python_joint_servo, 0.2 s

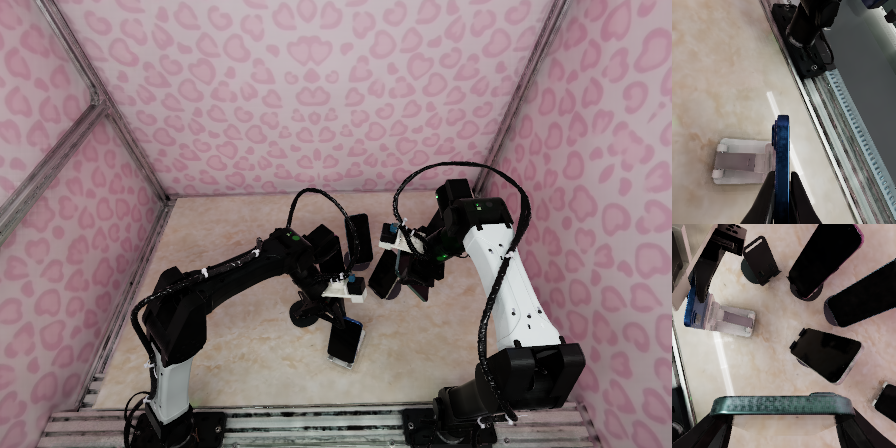R joints 3 84 91 -85 -27 -70, 275 -215 250, 16 46 -87, 97 -24 5, 72. L joints -46 115 97 -67 47 58, 192 -68 148, -49 -55 -68, -87 37 33, 8. Camera -120 -64 882, 64 1 -77, -1 -100 -2
right.servo_j([0.053, 1.468, 1.588, -1.476, -0.463, -1.230])
right.gripper.move(0.072)
left.servo_j([-0.798, 2.010, 1.690, -1.169, 0.829, 1.012])
left.gripper.move(0.008)

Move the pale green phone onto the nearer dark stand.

right.gripper.move(0.061)
left.servo_j([-0.790, 2.021, 1.651, -1.140, 0.849, 1.033])
left.gripper.move(0.000)
